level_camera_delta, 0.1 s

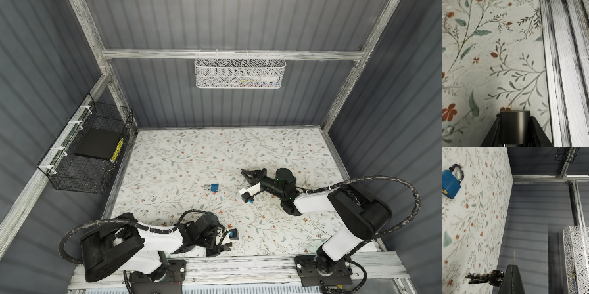R 106 741 486, -78 18 60, -13 -98 12, 1. L 32 876 236, 70 72 4, 6 0 -100, 32. Camera 890, 1 76 65, 100 -1 0

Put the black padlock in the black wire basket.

R500500500500500500499 L500500500500500500495
